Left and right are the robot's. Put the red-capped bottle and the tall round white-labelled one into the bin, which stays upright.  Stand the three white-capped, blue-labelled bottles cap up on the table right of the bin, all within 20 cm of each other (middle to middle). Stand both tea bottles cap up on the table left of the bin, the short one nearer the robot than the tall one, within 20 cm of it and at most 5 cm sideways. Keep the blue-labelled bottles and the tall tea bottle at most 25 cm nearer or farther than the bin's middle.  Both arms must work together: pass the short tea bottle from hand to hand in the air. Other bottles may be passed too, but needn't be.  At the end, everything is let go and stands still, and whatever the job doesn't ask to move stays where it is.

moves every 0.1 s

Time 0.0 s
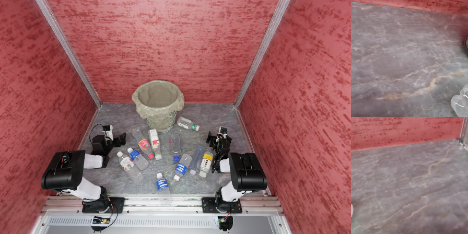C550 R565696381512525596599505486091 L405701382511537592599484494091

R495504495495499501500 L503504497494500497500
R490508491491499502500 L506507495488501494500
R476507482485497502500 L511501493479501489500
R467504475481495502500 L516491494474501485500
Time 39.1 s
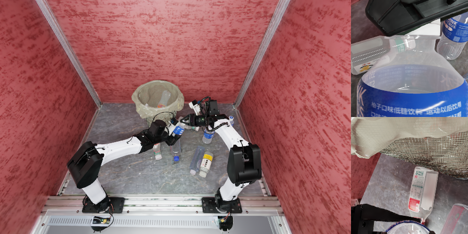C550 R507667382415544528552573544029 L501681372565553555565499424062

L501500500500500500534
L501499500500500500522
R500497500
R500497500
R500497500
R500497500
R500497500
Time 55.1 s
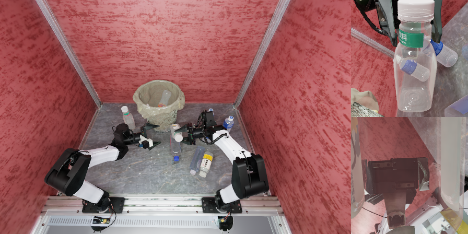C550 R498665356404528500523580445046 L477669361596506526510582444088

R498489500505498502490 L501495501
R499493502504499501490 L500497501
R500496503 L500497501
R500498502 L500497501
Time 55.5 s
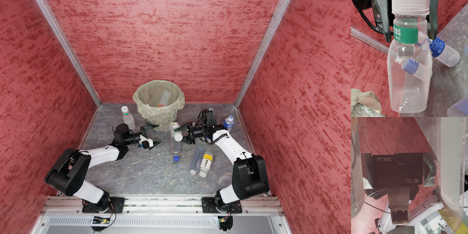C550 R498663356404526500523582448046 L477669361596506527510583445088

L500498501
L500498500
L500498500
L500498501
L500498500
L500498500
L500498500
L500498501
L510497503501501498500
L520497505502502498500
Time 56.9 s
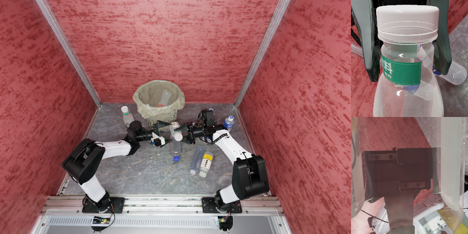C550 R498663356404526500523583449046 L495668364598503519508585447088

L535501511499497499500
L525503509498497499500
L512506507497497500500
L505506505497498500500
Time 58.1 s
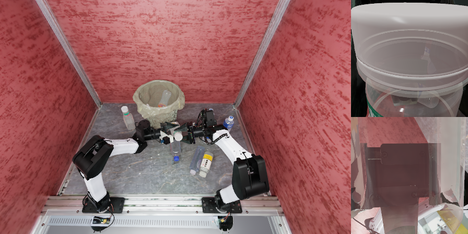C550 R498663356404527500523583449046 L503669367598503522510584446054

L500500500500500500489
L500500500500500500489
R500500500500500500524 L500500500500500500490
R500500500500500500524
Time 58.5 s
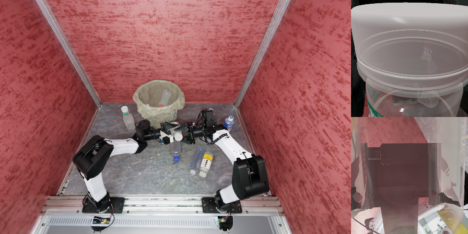C550 R498663356404527500523583449059 L503669367598503522510584446053

R500500500500500500518
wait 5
R506500498499500500500
R512499495498499500500
R523496493 L490498504495493497490
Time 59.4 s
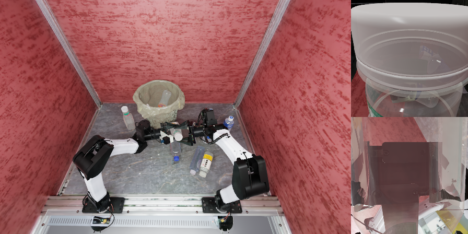C550 R499662356404527501523583449069 L503669368597503522510583446053

R532493491497498500500 L480497509489485495490
R536493488496497501500 L455499514479470488490
R536497485493496502500 L434497518472458482490
R529494483491496503500 L416492524471447473490
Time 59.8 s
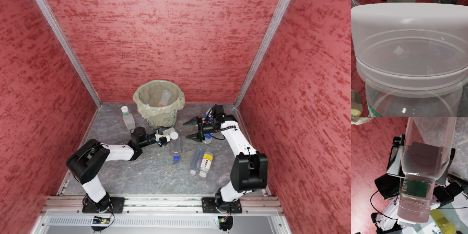C550 R511658359405530503525584453069 L491675368588505547531568434053

R524487483491497503500 L404489534472438468490
R514483485494497504500 L394493538476432464490
R510484489495498504500 L386498538480428462490
R504492491494499505500 L382503532487425462490
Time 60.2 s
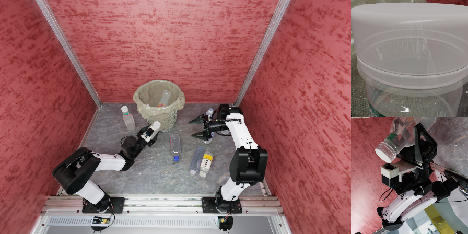C550 R517652357405530502526586456069 L464676377543504590583537458053

R502498493492500505500 L380508525491424464490
R500501495492500505500 L384512518498425466490
R500501496492500505500 L389520513502427469490
R500501497492501504500 L410531514504439476490
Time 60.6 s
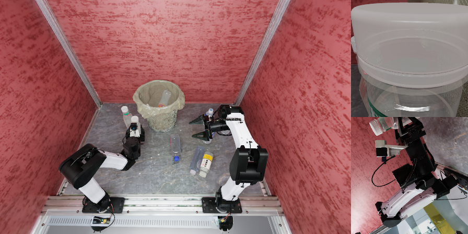C550 R517652356405530500527585455069 L434682384475506597597509524053

R500501498492501504500 L428535513507450481490
R500501499494501504500 L453539505503468491490
R500501499495501503500 L471542498498481499490
R500501499497500502500 L483525494498490501490
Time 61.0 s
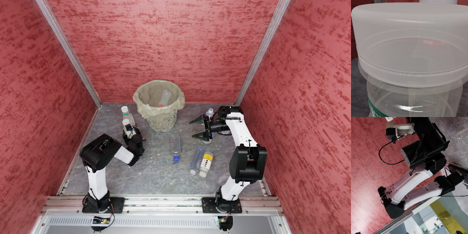C550 R517652356404527500524584451069 L422695387447508584585502553053

R500501498 L489511496499494501490
R500502499 L492501497500496500490
R500502499 L493500498
L493501498
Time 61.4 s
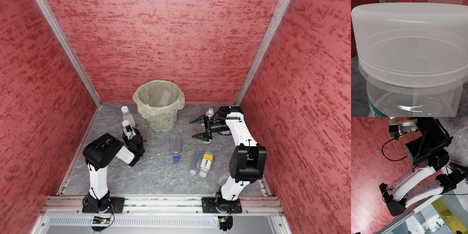C550 R517652356403526499523583450069 L421696387445508583583501555053

L493501498
L494501498
L495501498
L497501498
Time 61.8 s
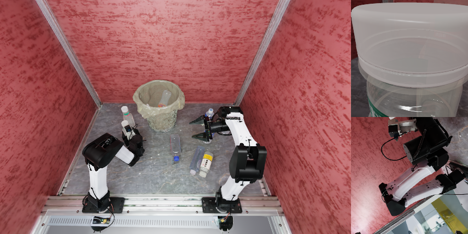C550 R517652356403526499523583450069 L420696387443508582582501557053

L498501498
L498502498
L499501498
L499501499
hold
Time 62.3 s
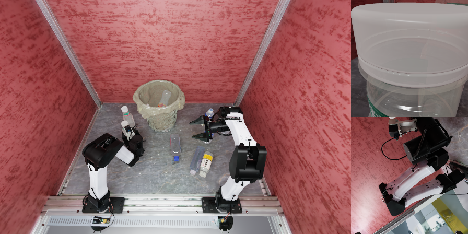C550 R517652356403526499523583449069 L419697386443509582582502557053

hold
hold
hold
hold
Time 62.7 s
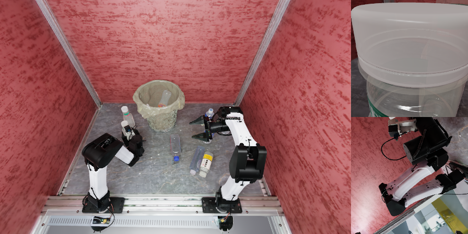C550 R517652356403526499523583450069 L419696386443509582582502557053

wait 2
L501506500501500500490
L501512501
L501518500
L500525500
L500522500
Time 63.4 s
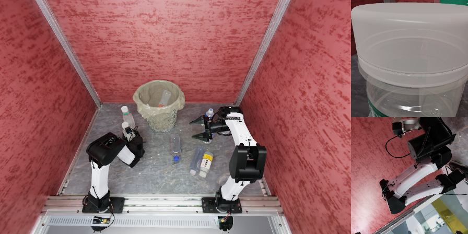C550 R517652356403526499523583450069 L419701386443509582582502557054

L501517500
L501510500
L501506500
L501505500
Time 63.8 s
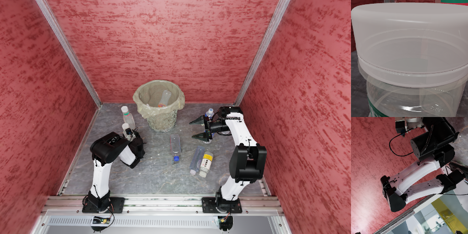C550 R517652356403526499523583450069 L419703386443508582582501557053

L501506500
L501506500499500501532
L501507500499500501532
L501506500499500501520
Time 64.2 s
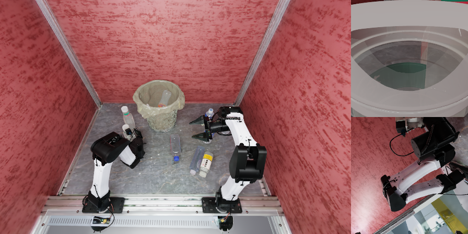C550 R517652356403526499523583450069 L419703386443508582582501557084

L501505500
L504500494
L508496487
L513495476500499500500
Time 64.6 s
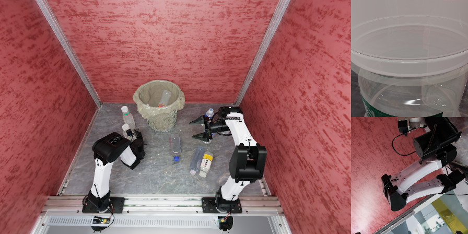C550 R517652356403526499523583450069 L420705384443508581582504557084

L518492468
L519486464500498500500
L518483463498498502500
L512471470498497502500
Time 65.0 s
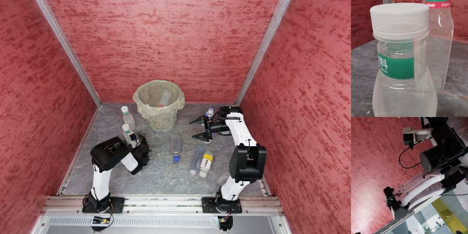C550 R517652356403526499523583450069 L429700375444508583583503555084

L507463476498498502500
L500464485499497501500
L499470490500498500500
L499487494498499502500
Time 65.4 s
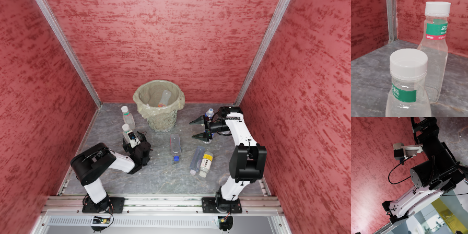C550 R517652356403526499523583450069 L430688371443507582582499557084

L500495496498499502500
L501498497
L501496498
L502495498
